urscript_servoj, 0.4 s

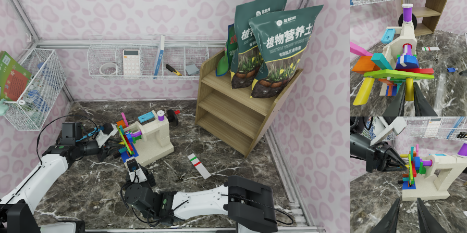R joints 79 97 54 21 50 18, 211 102 181, 86 44 -26, 45 -89 0, 34. L joints -1 74 50 -24 49 41, 315 173 185, 42 -76 -49, -87 -49 0, 13. Camera -122 -55 879, 64 0 -77, -1 -100 -1
servoj([1.3816, 1.6865, 0.9388, 0.3591, 0.8740, 0.3059]) # right
rq_move(163) # right
servoj([-0.0101, 1.2904, 0.8693, -0.4239, 0.8519, 0.7081]) # left
rq_move(219) # left

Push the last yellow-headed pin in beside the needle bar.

rq_move(164) # right
servoj([-0.0111, 1.2908, 0.8691, -0.4231, 0.8489, 0.7015]) # left
rq_move(144) # left
